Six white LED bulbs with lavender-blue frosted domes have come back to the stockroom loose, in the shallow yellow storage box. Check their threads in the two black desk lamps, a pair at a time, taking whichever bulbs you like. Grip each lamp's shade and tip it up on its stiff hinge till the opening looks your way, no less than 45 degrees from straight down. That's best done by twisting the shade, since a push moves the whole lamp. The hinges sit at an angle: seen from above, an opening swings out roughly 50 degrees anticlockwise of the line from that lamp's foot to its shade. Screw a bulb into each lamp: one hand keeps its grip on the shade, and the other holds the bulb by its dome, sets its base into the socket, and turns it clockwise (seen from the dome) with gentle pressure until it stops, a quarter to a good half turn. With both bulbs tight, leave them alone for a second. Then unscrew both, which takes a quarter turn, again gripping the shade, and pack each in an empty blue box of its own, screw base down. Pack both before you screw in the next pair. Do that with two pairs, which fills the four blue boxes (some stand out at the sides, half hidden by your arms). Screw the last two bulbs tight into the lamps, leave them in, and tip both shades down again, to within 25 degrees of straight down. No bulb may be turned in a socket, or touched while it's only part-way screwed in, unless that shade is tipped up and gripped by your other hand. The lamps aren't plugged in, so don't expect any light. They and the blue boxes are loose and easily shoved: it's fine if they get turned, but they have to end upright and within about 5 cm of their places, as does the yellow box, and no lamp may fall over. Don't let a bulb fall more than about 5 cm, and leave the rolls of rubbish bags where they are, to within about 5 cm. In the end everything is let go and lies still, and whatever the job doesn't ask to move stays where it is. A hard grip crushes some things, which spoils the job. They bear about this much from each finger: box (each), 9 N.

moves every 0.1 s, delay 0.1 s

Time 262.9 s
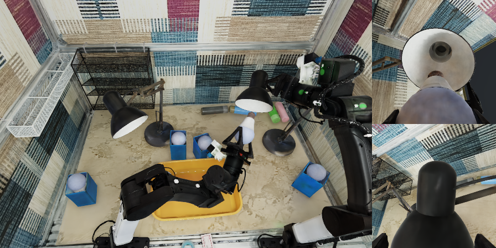C549 R575614386462545581584553510080 L550641364537462585440421491064

R501498513501500503500 L504497500
R501498511 L505498500
R501498510 L505499500
R500499511501501502500 L506499500
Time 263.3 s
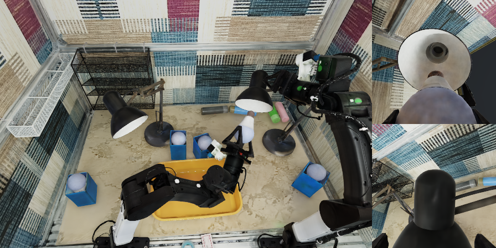C549 R575614389461544581583555510080 L550640364536462585439422491064

R500501512 L505500500
R501501512 L503500500
R501500509
R501499506
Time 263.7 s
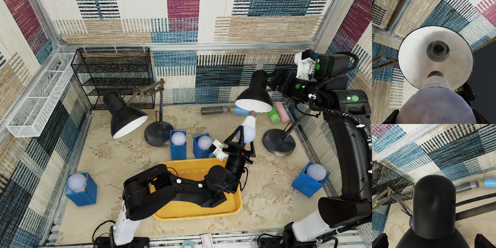C549 R574614392461544581582556509080 L551640364536461585438422491064

R501499504
R501499503
R501499503
R501499503
R501500503
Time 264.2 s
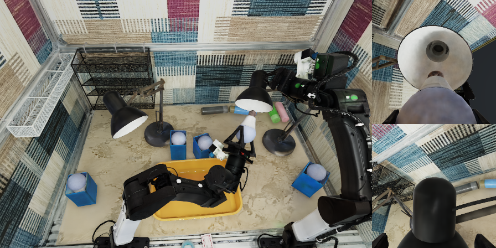C549 R574614393461543581582556510080 L551640364536461585438422491064

R501501503
R501501502
R501502502
R501502501
